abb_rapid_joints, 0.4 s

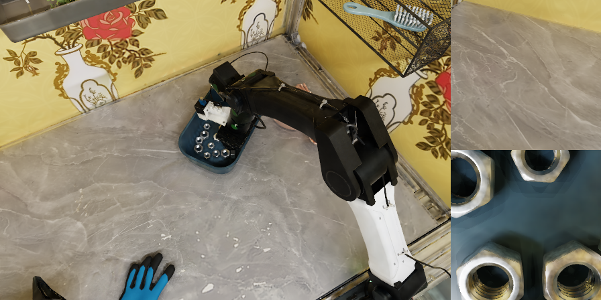R joints 10 134 106 -52 -5 -24, 480 -209 20, 15 11 -98, 56 -83 -1, 45. L joints -2 75 3 61 -11 -10, 319 331 118, 96 17 -20, 20 -97 14, 90. Camera 124 -14 744, 41 -20 -89, -47 -88 -2
T_ROB_R: MoveAbsJ [10.1,133.7,105.8,-52.3,-4.9,-23.7], vmax, fine, tool0;
T_ROB_R: g_MoveTo 45.4;
T_ROB_L: MoveAbsJ [-1.6,75.4,2.7,60.8,-10.7,-10.0], vmax, fine, tool0;
T_ROB_L: g_MoveTo 90.2;

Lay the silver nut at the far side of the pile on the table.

T_ROB_R: MoveAbsJ [10.6,134.4,104.8,-49.3,-4.8,-23.8], vmax, fine, tool0;
T_ROB_R: g_MoveTo 46.3;
